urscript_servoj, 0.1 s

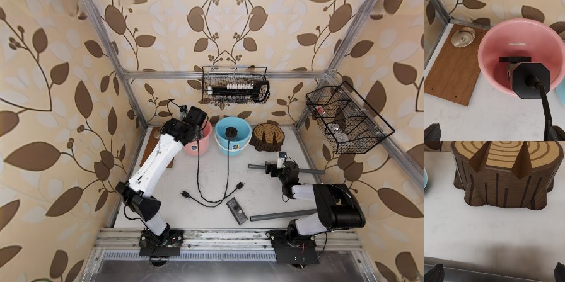R joints 1 86 20 39 0 0, 371 -298 74, 89 2 -46, 3 -100 1, 93. L joints -32 95 113 -74 -33 -34, 377 189 334, 67 24 -70, 27 -96 -7, 93. Camera -126 64 888, 63 1 -77, 0 -100 -1
servoj([0.0218, 1.4977, 0.3491, 0.6836, 0.0075, -0.0054]) # right
rq_move(0) # right
servoj([-0.5580, 1.6599, 1.9643, -1.3000, -0.5837, -0.5928]) # left
rq_move(0) # left

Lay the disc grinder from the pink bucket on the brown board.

servoj([-0.6112, 1.7396, 2.0365, -1.2708, -0.6134, -0.6459]) # left
